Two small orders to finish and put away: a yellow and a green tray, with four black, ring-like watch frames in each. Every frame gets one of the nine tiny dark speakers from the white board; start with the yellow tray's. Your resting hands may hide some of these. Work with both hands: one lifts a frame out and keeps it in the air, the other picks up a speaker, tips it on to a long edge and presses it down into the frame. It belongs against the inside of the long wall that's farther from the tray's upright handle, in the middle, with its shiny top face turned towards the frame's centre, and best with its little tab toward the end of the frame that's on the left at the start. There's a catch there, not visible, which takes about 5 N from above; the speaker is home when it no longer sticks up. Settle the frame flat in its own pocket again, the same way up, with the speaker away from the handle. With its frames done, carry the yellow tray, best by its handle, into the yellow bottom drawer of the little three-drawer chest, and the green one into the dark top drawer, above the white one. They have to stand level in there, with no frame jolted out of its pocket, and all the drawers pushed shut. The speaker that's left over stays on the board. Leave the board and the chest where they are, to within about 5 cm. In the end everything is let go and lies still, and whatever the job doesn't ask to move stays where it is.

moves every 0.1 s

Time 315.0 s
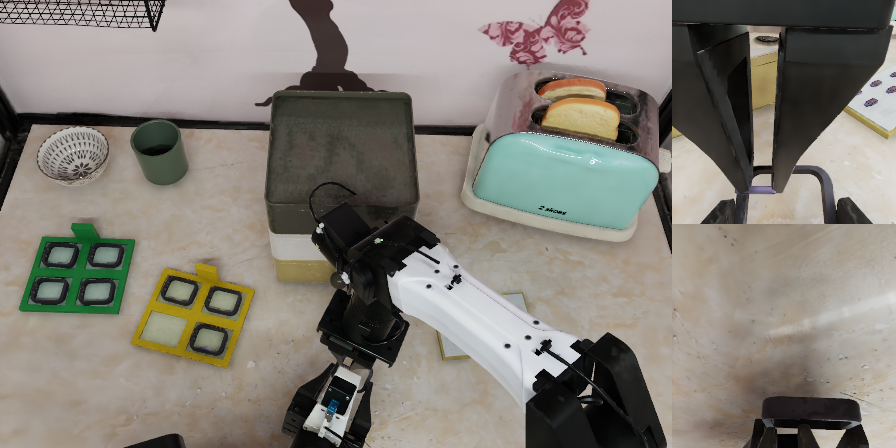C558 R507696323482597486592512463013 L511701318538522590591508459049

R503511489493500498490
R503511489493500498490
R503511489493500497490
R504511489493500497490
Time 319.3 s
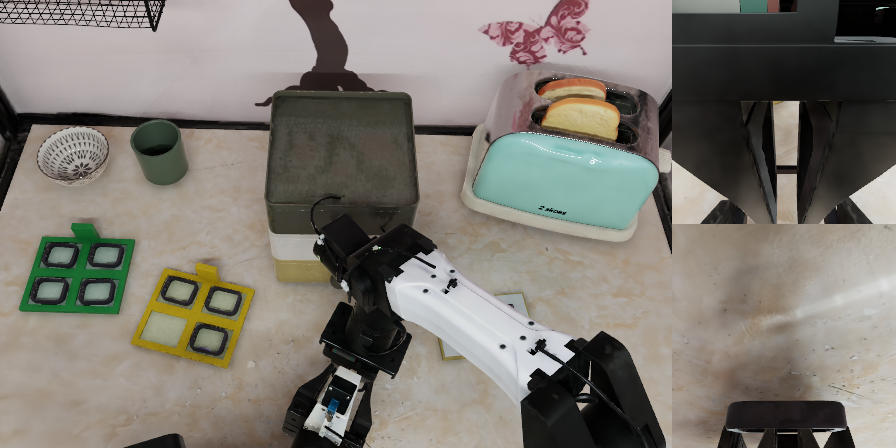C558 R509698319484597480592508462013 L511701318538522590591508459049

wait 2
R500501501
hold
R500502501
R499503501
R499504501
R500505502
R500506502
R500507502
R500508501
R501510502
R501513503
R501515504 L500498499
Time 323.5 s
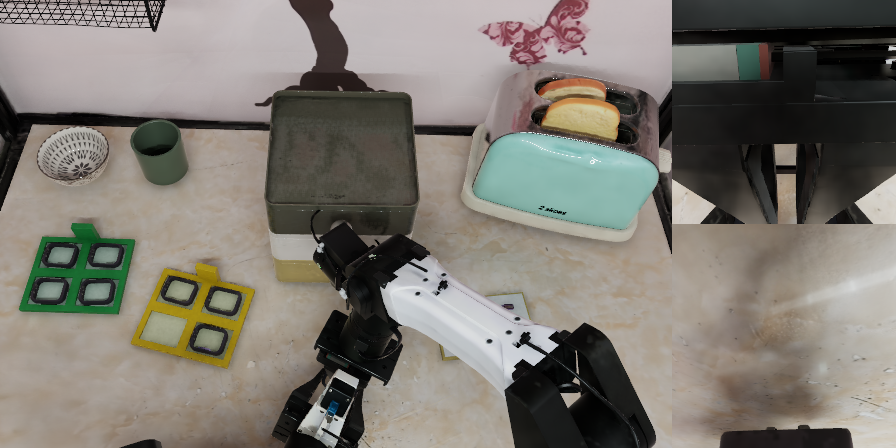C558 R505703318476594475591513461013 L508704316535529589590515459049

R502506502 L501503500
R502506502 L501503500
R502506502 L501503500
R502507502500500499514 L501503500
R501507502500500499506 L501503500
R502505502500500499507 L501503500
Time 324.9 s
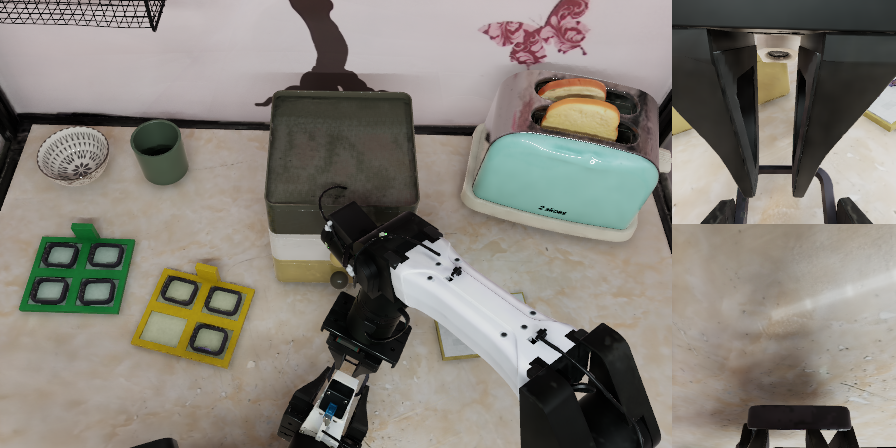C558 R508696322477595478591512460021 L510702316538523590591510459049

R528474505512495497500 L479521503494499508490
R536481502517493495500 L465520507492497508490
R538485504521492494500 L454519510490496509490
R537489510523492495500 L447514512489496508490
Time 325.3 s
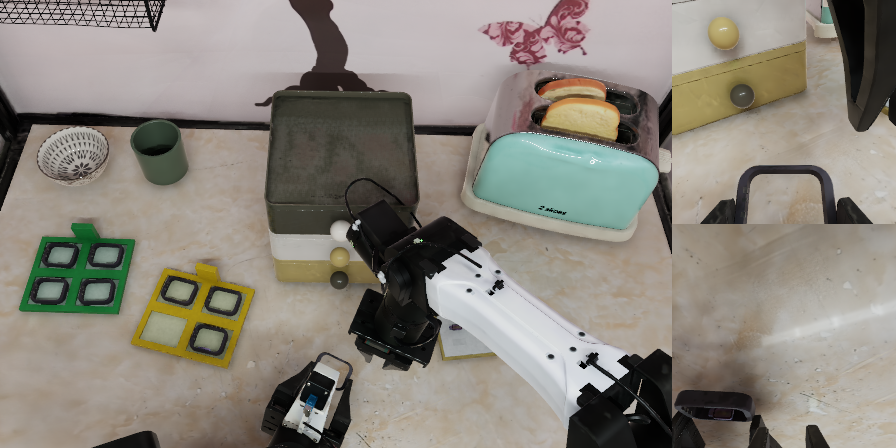C558 R519692323485599492594512467021 L502701319536524590592508461049

R535492514524491495500 L447515511488496508490
R524493512518493497500 L461521504489498509490
R523492513519493497500 L462525503487499509490
R525492515521493497500 L458527503486499510490
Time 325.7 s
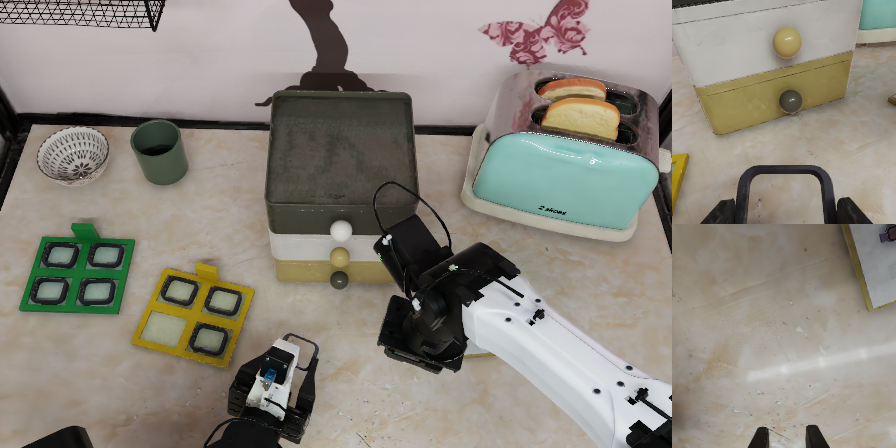C558 R528693324491599510596511475021 L491698324532527591594506465049

R523492511517494497500 L461526502486499509490
R525491514519493497500 L458524503486498509490
R525491517521492497500 L458527501485500509490
R522494512517493497500 L463529498485500509490
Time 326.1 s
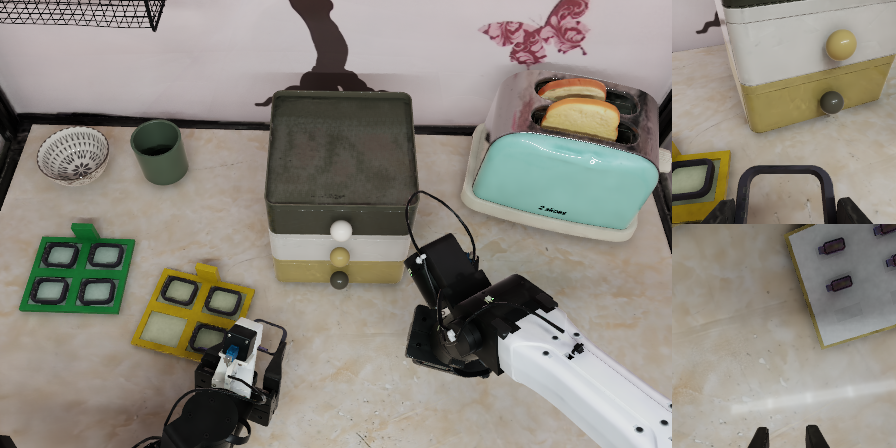C558 R537693326495597526598510481021 L480695328529530591595503469049

R523493514519493497500 L459529499485499509490
R523492518522492497500 L460529499484501509490
R520494514519493498500 L464530496484501509490
R522492517520493497507 L461529497484500509490
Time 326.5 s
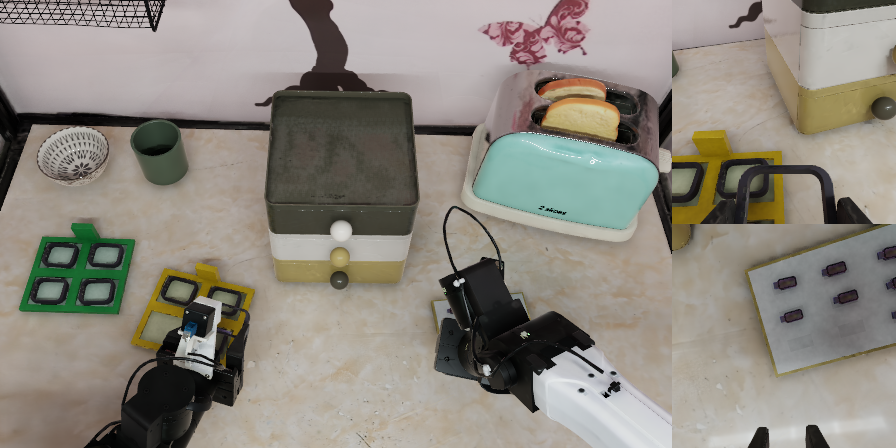C558 R546695327498591540599507487023 L469694332524533591596502474049

R522491521523492497507 L461530496482501508490
R519492518519493497500 L467531494483502508490
R522492519521492497500 L463529496482501507490
R523490523524491496500 L465528496482501506490
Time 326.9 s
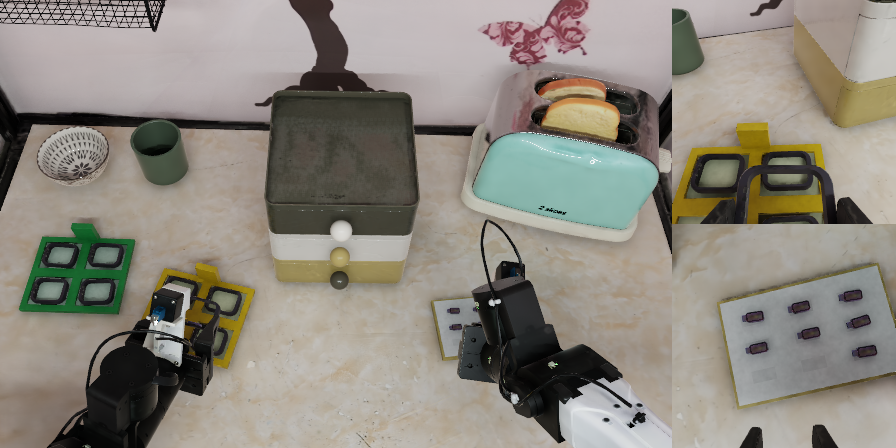C558 R555697330501584554600504493028 L458694335521539590597502476049

R519491519521492497500 L472526495483502505490
R520489521523491496506 L472522497484501503490
R520486525526489496506 L473523497483502502490
R516486521522491498500 L479523495485502502490
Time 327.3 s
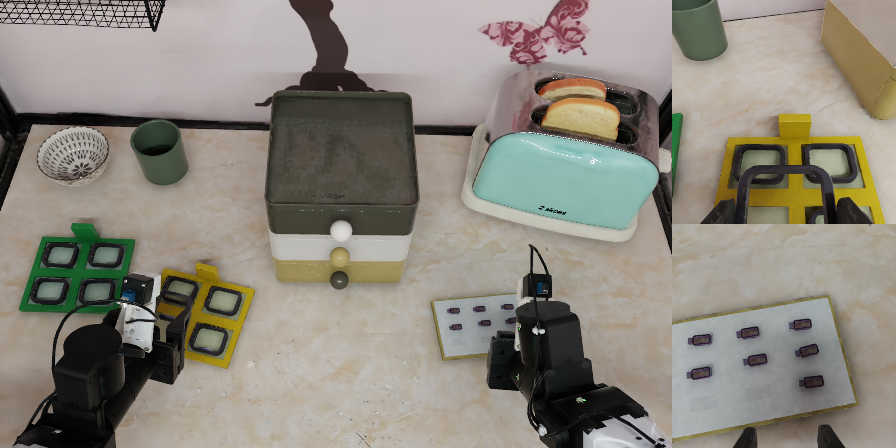C558 R565700332504574567600498496033 L447695338518544588598501479049

R510488520521490498500 L482527494486501502490
R504487522522489499500 L489532493487503502490
R501490517518490500500 L492531493488503502490
R499496514513492501500 L492532493489502502490
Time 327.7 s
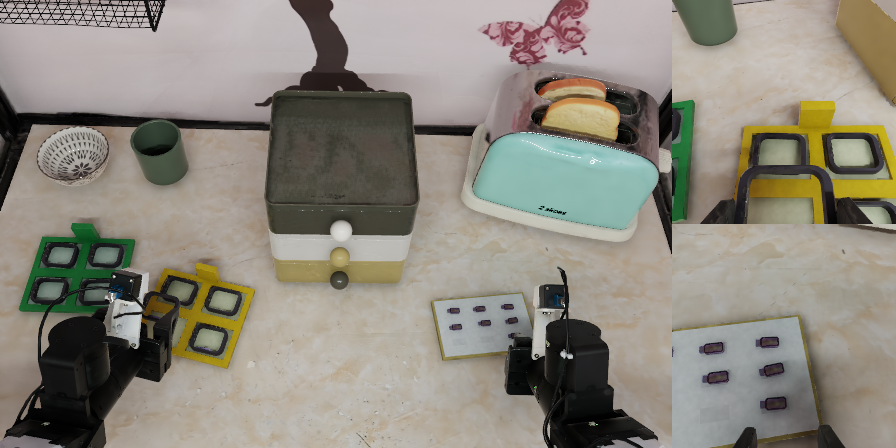C558 R571702334504565576600495500033 L444698338518548586598501479049

R493496515510493502500 L495527494491502501490
R493499512508494502500 L494526495492501501490
R494500509506495502500 L494527493492501501490
R494499507506495502500 L495526492492501501490
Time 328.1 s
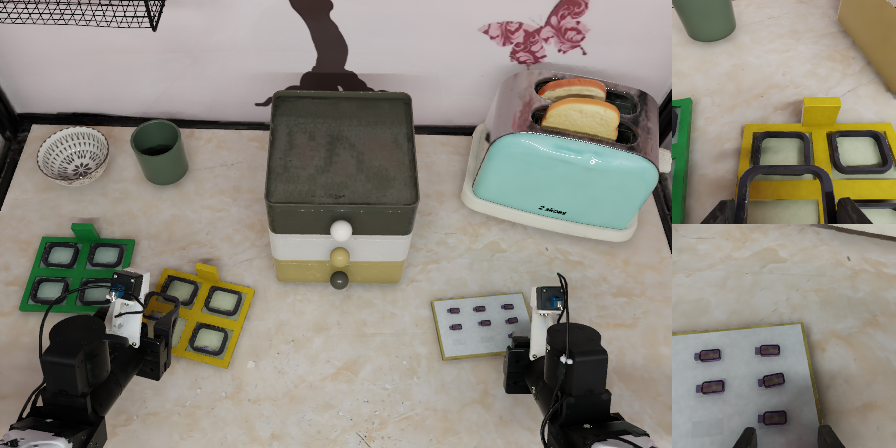C558 R571705336503562578600494501033 L444700340519548586597501478049

R494499507506495503500 L496527491491501501490
R494501506505495503500 L496529490491500501490
R494501506504496503500 L495531489490500501490
R493500506504496502500 L495530488490500501490
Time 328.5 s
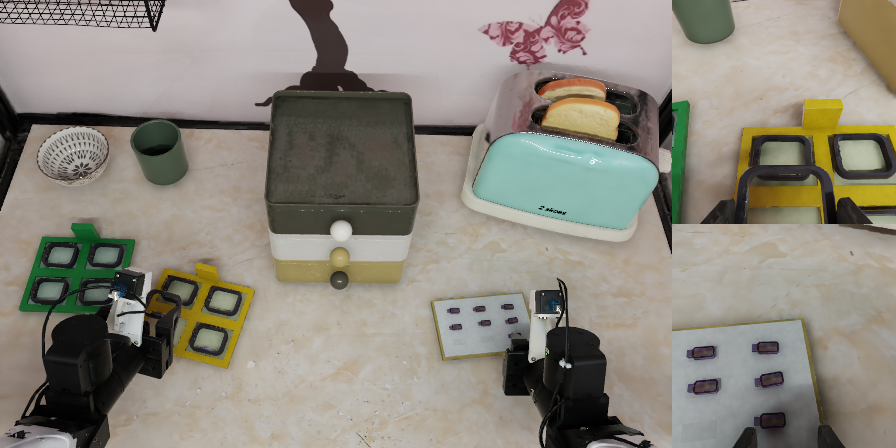C558 R571707336502561579600494502033 L444701341519547586597502477049

R493497506504496502500 L495528487490500501490
R493496504504496502500 L495527486490500501490
R493495504504496502500 L495527486490500501490
R492495503503496502500 L495528485489500501490
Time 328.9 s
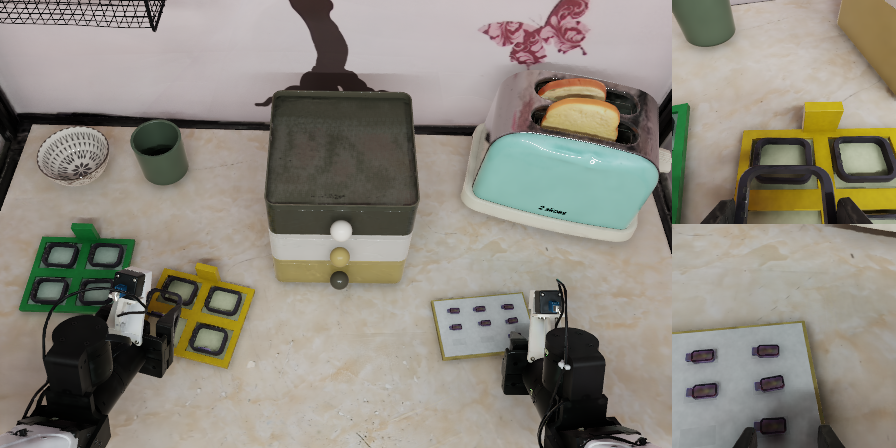C558 R571708337502560580600495502033 L444702341519546587597502477049

R492496503502496502500 L495528485489500501490
R492495503502495502500 L496525487490500501490
R494496503502496502500 L498518490492500501490
R495496502502497502500 L499512493494501500490
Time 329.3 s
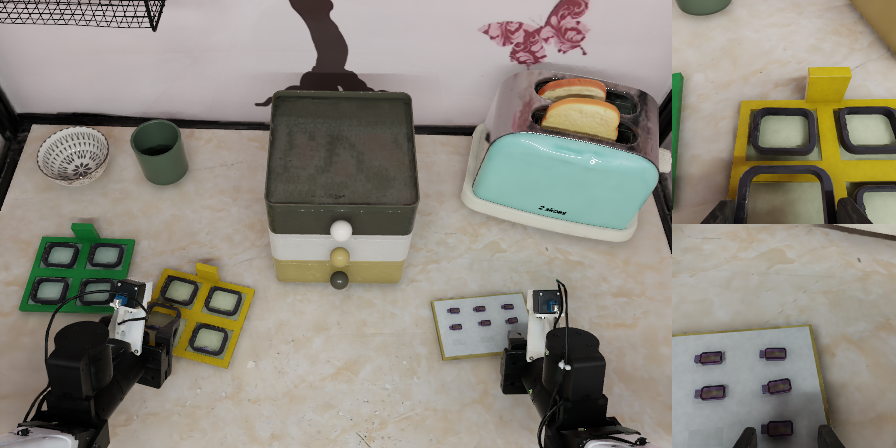C558 R570707337499559580600496504033 L443707338519552583597501478049

R497497502 L499506496496500500490
R499498501 L499503498
hold
L501498501
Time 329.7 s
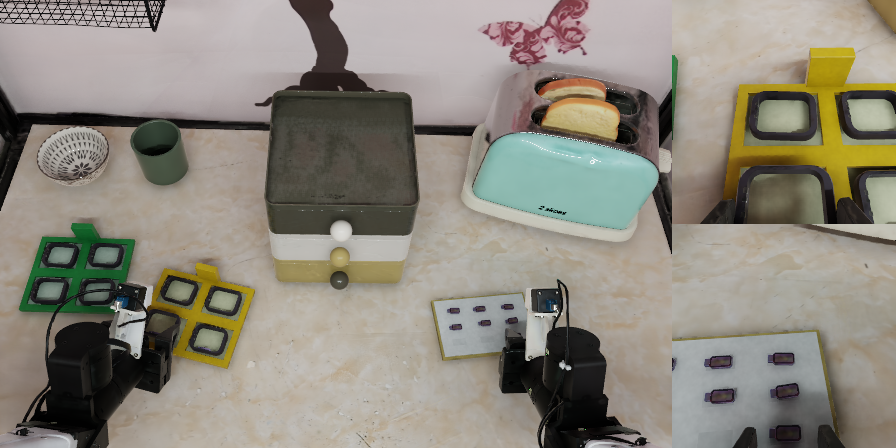C558 R569707337497559581600497506033 L442709337519556581597500478049

L501497502
L501497502
L500497502
L500497502
L500497502
L500497502
L500497502
L500497502
L500497501
L499497501
L499497502
L500497501
L500497501
R500503501 L500501502
R500505502 L499505503
